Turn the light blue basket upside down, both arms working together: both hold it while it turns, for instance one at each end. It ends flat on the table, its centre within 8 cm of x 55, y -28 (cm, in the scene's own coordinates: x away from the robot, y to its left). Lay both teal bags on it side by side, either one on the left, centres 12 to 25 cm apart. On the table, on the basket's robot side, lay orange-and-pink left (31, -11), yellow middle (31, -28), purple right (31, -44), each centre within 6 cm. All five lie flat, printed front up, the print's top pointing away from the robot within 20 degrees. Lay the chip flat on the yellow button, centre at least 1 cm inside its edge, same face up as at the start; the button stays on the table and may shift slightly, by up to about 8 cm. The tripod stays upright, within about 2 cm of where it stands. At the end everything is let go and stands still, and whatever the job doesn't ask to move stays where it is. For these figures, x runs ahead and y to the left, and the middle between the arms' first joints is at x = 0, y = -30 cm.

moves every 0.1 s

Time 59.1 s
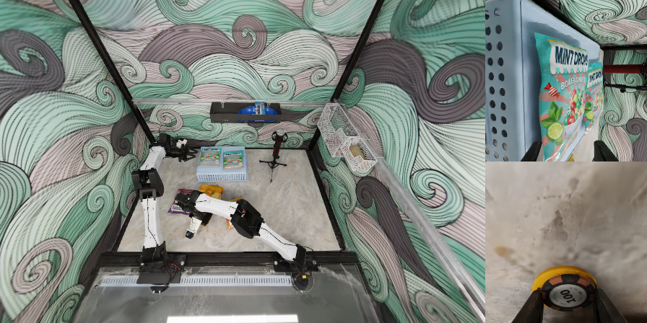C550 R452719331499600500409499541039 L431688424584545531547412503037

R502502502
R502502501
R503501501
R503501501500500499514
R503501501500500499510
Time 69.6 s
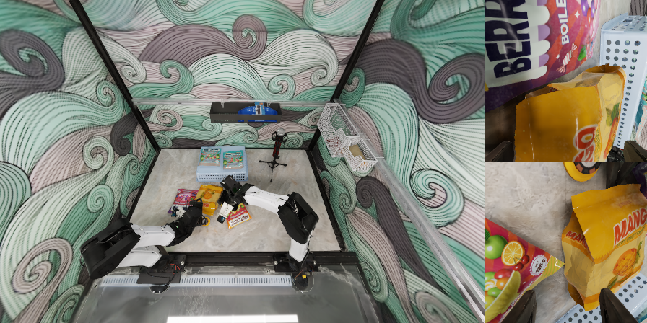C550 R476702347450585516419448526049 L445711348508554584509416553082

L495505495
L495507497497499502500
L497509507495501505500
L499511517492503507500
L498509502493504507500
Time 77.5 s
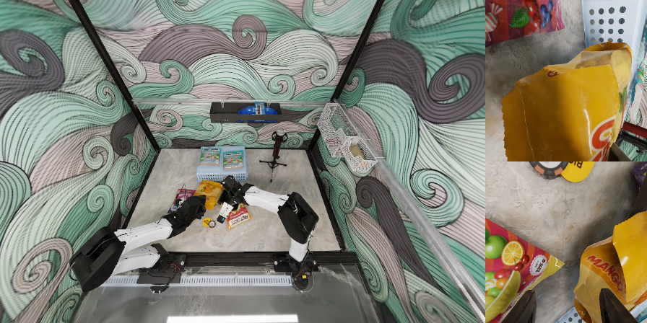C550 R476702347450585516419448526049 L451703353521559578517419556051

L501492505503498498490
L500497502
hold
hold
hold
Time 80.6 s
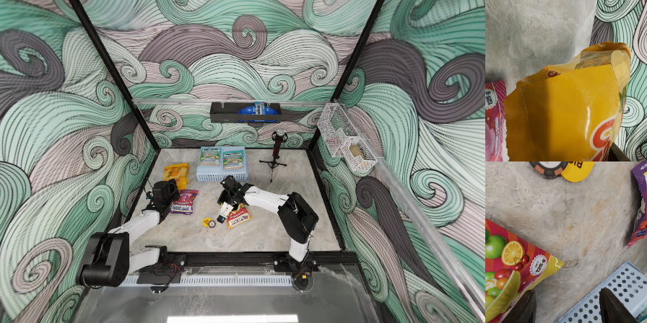C550 R476702347450585516419448526049 L410692372489548587488412546051

L478497535503501501490
L477499535502501502490
L477500534501501502490
L478502534501500502490
L477503534500500502490
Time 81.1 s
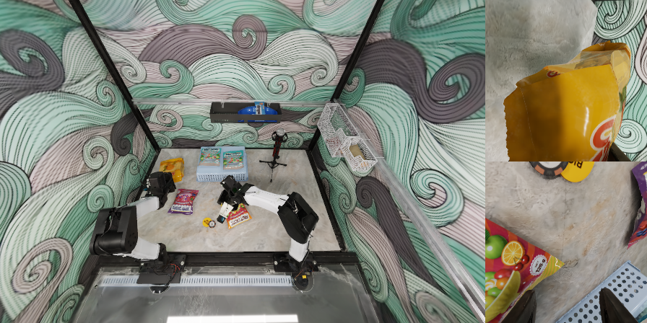C550 R476702347450585516419448526049 L399694385484550585486414548051

L477506533499500502490
L475508531497499502490
R487502504501498503500 L475512530495498502490
R473503508502496507500 L475517527492497502490
R461504511503494511500 L484525514492499501490
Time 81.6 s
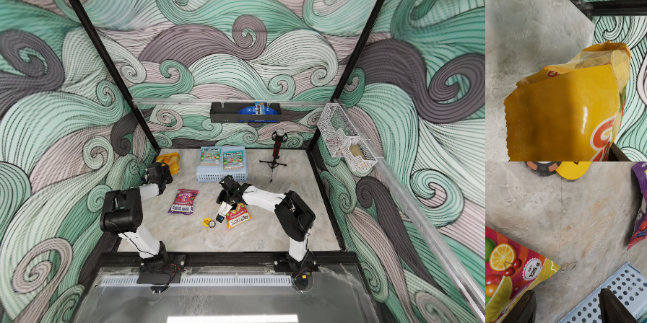C550 R473704349449584516420446526049 L389697400479553582484415551051

R453501511504492514500 L492531500492500501490
R450496510504491516500 L497538490493501500490
R448493510504491517500 L499541487494501500490
R448493510504491517500 L500538486495501500515
R448494509504491517500 L500531488497501501515
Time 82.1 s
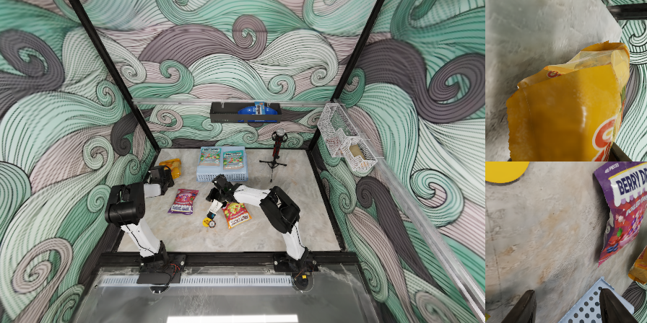C550 R457707355436575515427434518049 L388709399479559578483419557058

R448494509504491517500 L499518492500501501531
R449494508503490517500 L499517492499501501519
R449493508503490517500 L501519485497501501510
R450493508503490517500 L502521480496501501500
R464492503502492513500 L505520467495501501500
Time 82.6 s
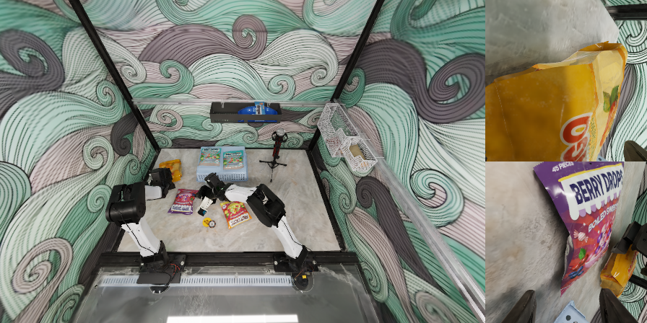C550 R440709360424564511437423509049 L389710397479556580483418554082

R478491498501494510500 L508515461495501501500
R488489495500496506500 L508509462497501501500
R491489495500497505500 L506502469497501501500
R492491495500498504500 L506501475497501500500
R493492495500498504500 L505498481496502500500
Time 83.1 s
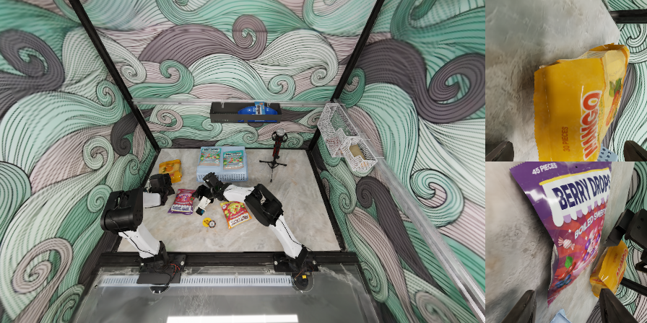C550 R437708360421560509440420507049 L390708389478555581484416552082

R494493496500498503500 L505499483495502500500
R496495497 L504504483493501499500
R498497499 L504508483492501499500
R499498501 L504509483491501499500
R499498501 L504508484492502499500
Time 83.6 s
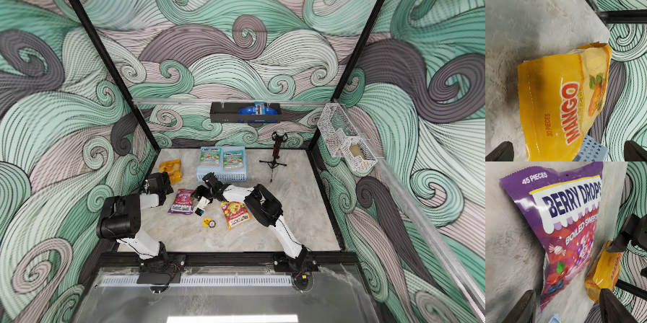C550 R436707359419558508442419506049 L390703387477554581484416551082

L504507486493502499500
L504507487493502499500
L504509488493502499500
L504510489493502499500
L503511491494502499500
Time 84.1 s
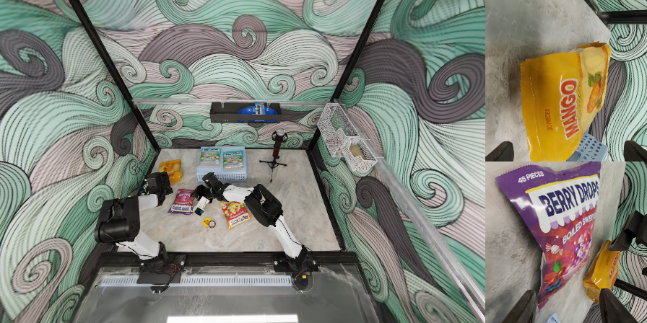C550 R436706360419558508442419506049 L390702386478555580484417553082

L503511491494502499500
L503510491495502500500
L503510491495502500500
L503509492496502500500
L503508493496501500500
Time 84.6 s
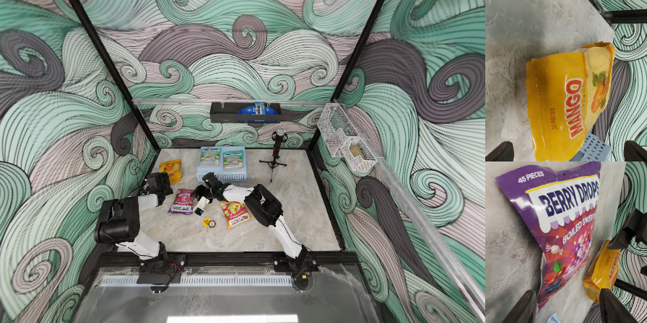C550 R436706360419558508442419506049 L390703385478557579484418554082

L502507494497501500500
L502506495
L502505497
L501503498
hold
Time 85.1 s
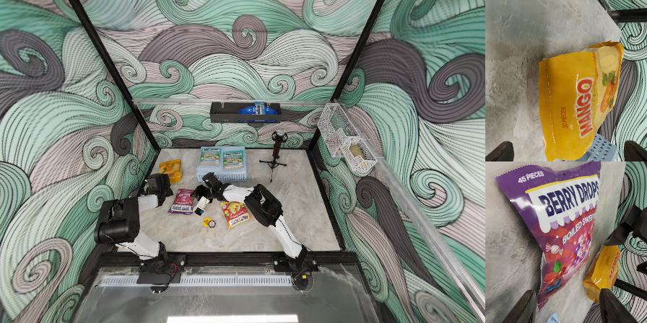C550 R436706360419558508442419506049 L391705384479559578484419557082

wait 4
R499511498
R498521497
R497527498
R497531499
R498527500
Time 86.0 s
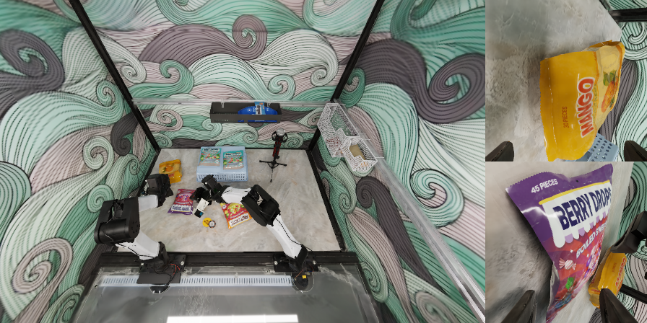C550 R434712359419558507442419506049 L391705384479559578484419557082

R498521501
R494515501
R491513500
R484510502
R480510502
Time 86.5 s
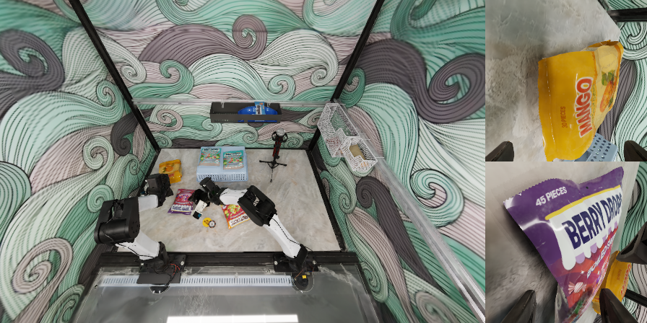C550 R430715358418557507443418505049 L391705384479559578484419557082

R482510503
R487511502499502498500
R495512502498503497460
R500511502499503498460
R502509502499502498471
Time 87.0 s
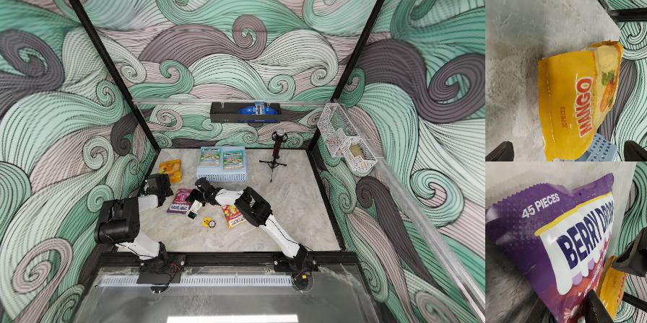C550 R424715359418557508444418505026 L391705384479559578484419557082

R503510502499502498476
R503510502499502498476
R503510501499502498476
R503502502499502500490
R504495501499501502490
R506473502500501507490
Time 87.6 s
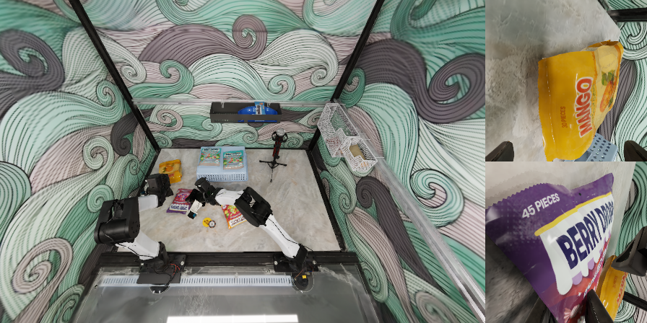C550 R424715359418556508444417506026 L391705384479559578484419557082

R509451503501501512490
R508451502501501510490
R504452503501500510490
R498455506503499510490
R498459505504498509490
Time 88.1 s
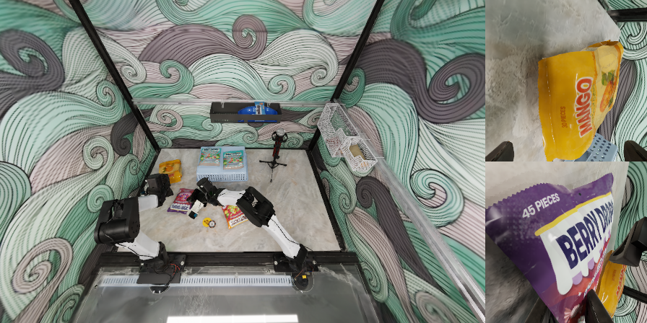C550 R427713358417555509446417510026 L391705384479559578484419557082

R498460504504498509490
R498460504504498509490
R497462504504498509490
R496469504504498507490
R497482502503499505490
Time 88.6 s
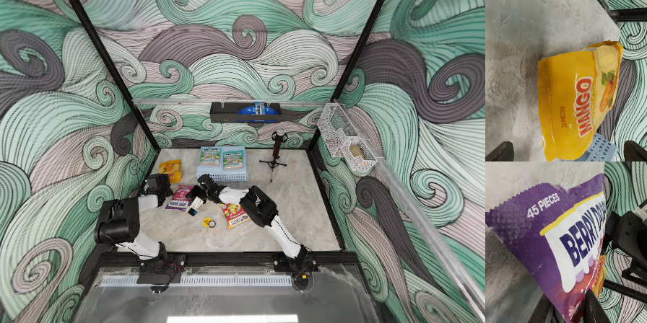C550 R427704359413549509451413507023 L391704384479558578484419556082

R498495500501499502479
R498497499501499501479
R498497499501499501479
R498498500
R498498500
R498498500
R498498500
R498498500
R498498500
R499499500
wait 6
L499490498498505503500
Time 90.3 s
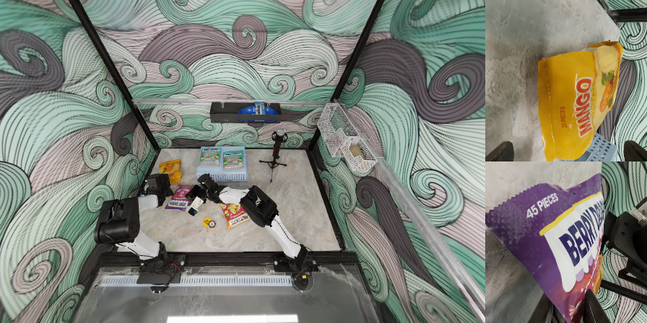C550 R427704359413549508452413506023 L391705384479559578484419557082

L498481496497510506500
R505493501501509501490 L498471495496515510500
R511488504501518501490 L498464497496518512500
R522488505500526500490 L498462499496519513500
R527489503499529499490 L497462498496519513500
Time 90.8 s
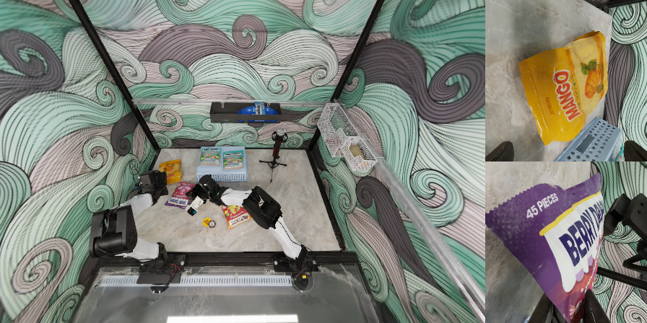C550 R429698359413545519456410509023 L390696382485561578502422562082

R532494505499531499490 L498474498497515510500
R537500508498533498490 L500484499498510507500
R543504510497534498490 L501492500499506504500
R546506511497535498490 L500491502501504503500
R549506510498535498490 L499487505503503502500
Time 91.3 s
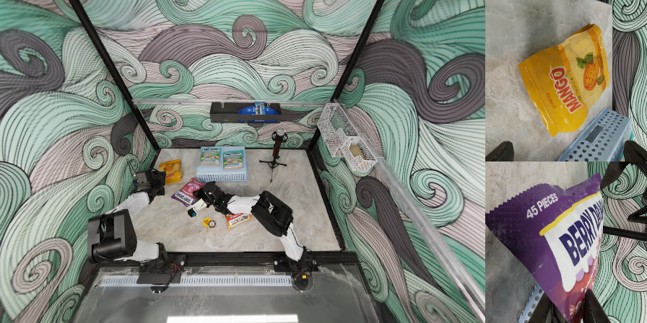C550 R440694358421544543462410521023 L390694380488565575512426566082

R551506509498535498490 L498486506504502502500
R553507509499535498490 L497486506504501502500
R556508509499535498490 L497488504504500501500
R558509509499535497490 L498492503
R560510508498536497490 L499495502
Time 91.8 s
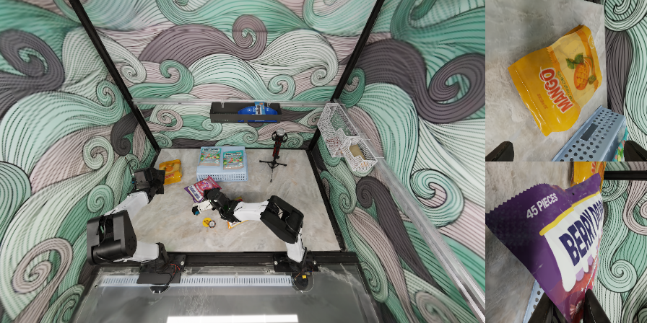C550 R455692360439543567472410533023 L390691381489563577514424564082

R562512506498536497490 L499497502
R565515505498535496490 L499498502
R567519503497535494490 L499498502
R568520503497535494490 L499498501
R569520501497535493490
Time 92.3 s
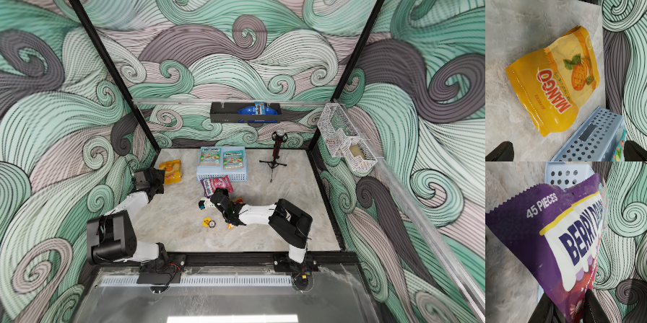C550 R471690362464543583489410542022 L390690381489562578514424563082

R571520500498535493490
R572520499498535492490
R573519498498535492490
R575519498498535491490
R576517497499535491490
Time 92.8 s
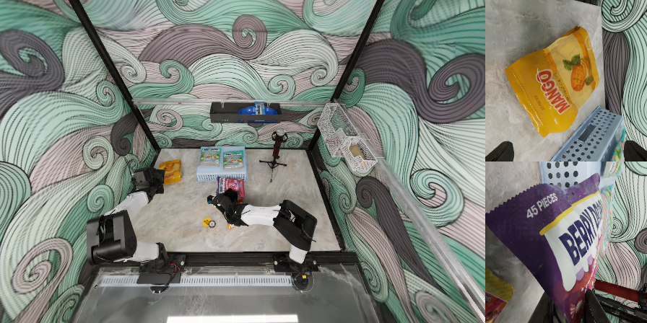C550 R487692362491547588505412547022 L390690381489562578514423563082

R577515499499535491490
R577511499500535490490
R575507498501535490490
R574505497501534490490
R574507495501534488490
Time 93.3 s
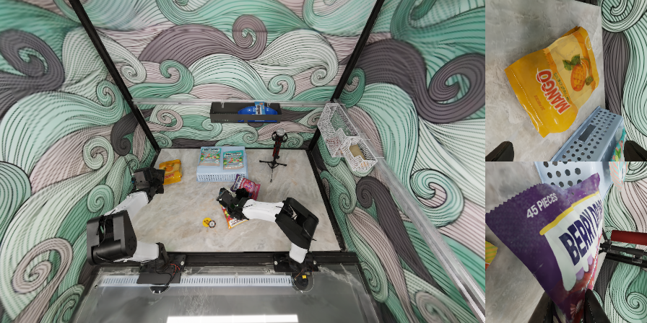C550 R506695364520551583525415546022 L390690381489562578514423563082

R575510493500534486490
R575512492499533485490
R575512490498532483490
R574509489498531483490
R571506489498530482490
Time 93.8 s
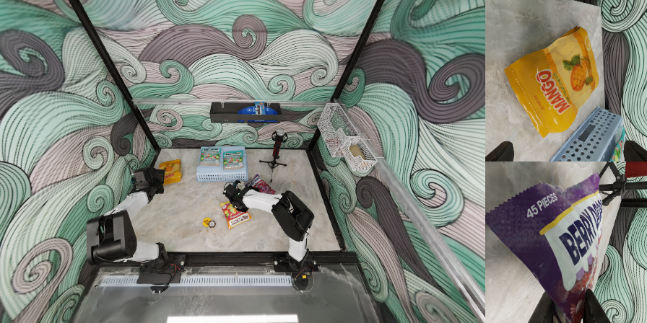C550 R527699365550556566546418534022 L390690381489562578514423563082

R568504488497529482490
R566503487496528481490
R563503485494528481490
R560503484492527481490
R555503482490526482490
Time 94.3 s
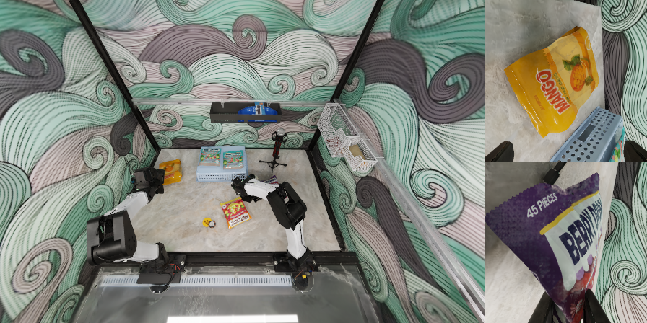C550 R543701368571556543556418514022 L390690381489562578514423563082

R550503480488526482490
R537509477487517485490
R526515476486509488490
R518521474485502492490
R515527475484500494490
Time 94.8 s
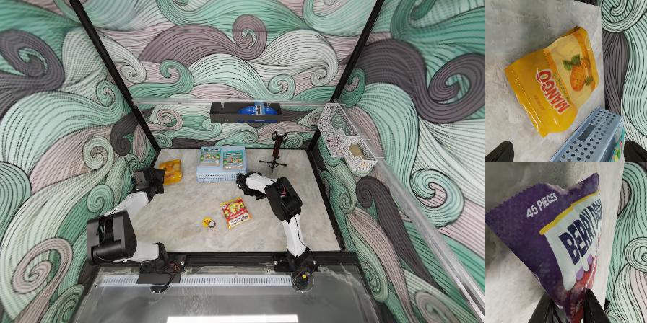C550 R548707367574561527563422504022 L390690381489562578514423563082

R514527477485499491514
R514523479486498489512
R514519479487498487525
R517516477486498485515
R514512476486498484508
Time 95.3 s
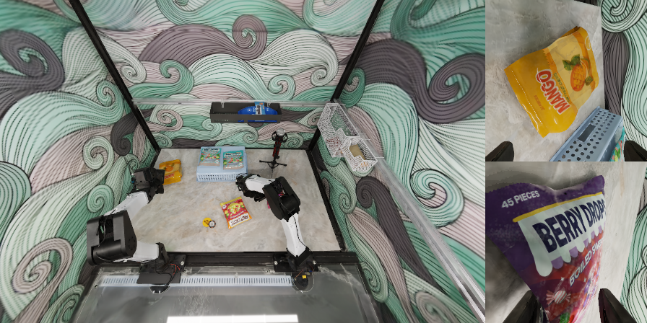C550 R545713367571565527567426505048 L390690381489562578514423563082

R511509474487498484500
R505506473487498484500
R502502473488499484500
R503497474488499484500
R508494473487500484500
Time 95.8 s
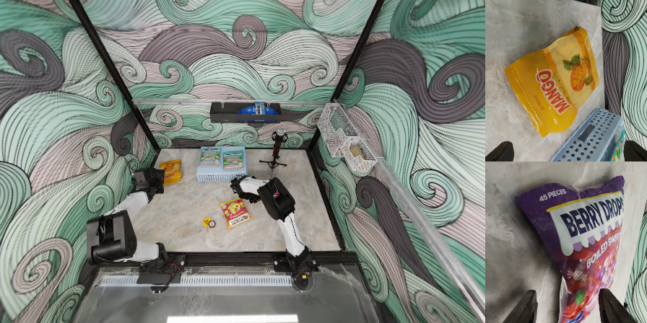C550 R539714366570566528567426506048 L390690381489562578514423563082

R515489473487500483500
R519488475487500483500
R522488476487500482500
R522487477487499483500
R520485478488499483500
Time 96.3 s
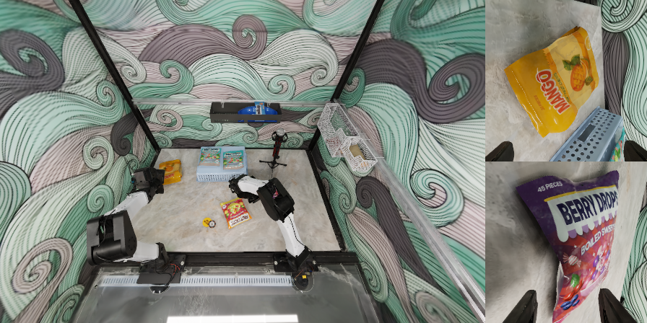C550 R537712364570566526567426507048 L390690381489562578514423563082

R520484479488499483500
R519483480489499484500
R519484480489498484500
R520487480489498484500
R520488481490498485500
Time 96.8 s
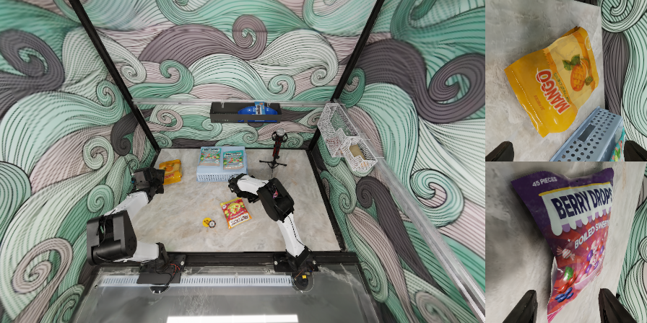C550 R537710363571565525566425508048 L390690381489562578514423563082

R520488482490498485500
R520488482491498485500
R520488482490498485500
R519489483491498486500
R518490485492499487500
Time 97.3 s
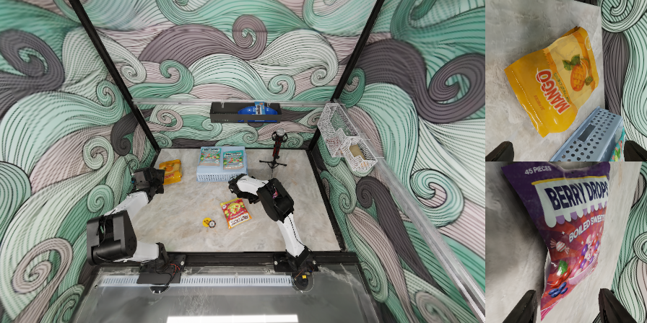C550 R538709362573564524563423510048 L390690381489562578514423563082

R515491488493499489500
R511493491494499491500
R508496493495499494500
R505498495496500496500
R503500497497500498500
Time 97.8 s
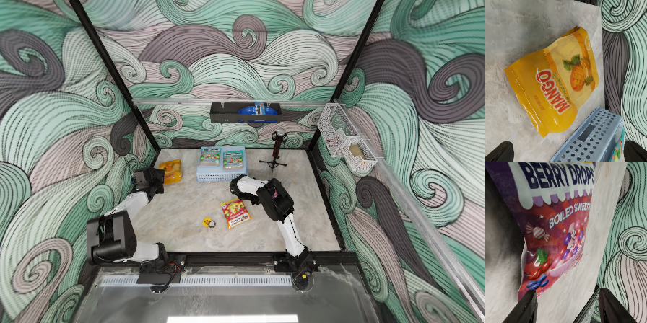C550 R542706359579558521556418515048 L390690381489562578514423563082

R501501499
R500502500
R499503500
R499503500
R499503500
R499503500
R499503500
R499503500
R499503500
R499502500
R499502500
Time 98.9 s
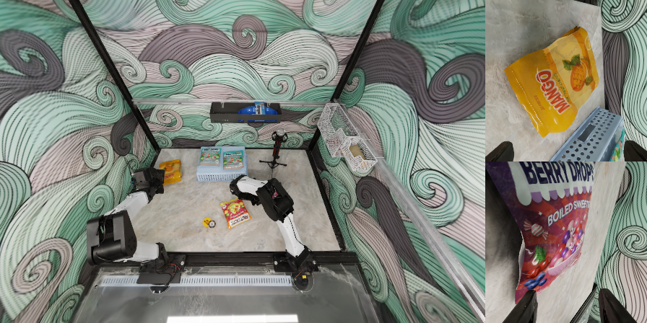C550 R542706359579557521555418515048 L390690381489562578514423563082

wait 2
L507502497502506505500
L514503494504513510500
L520505491505518515500
L522502492507521518500
L524499495509523519500
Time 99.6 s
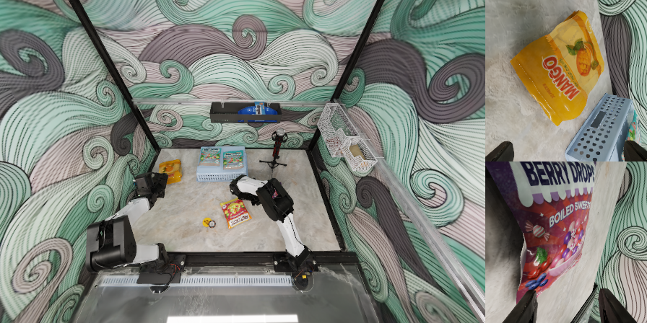C550 R542706359579558521555418515048 L393693377493560580527424559082

L525497496510524520500
L525497497511524520500
L526497496511524521500
L526496496512524521495
L526495496512524521495
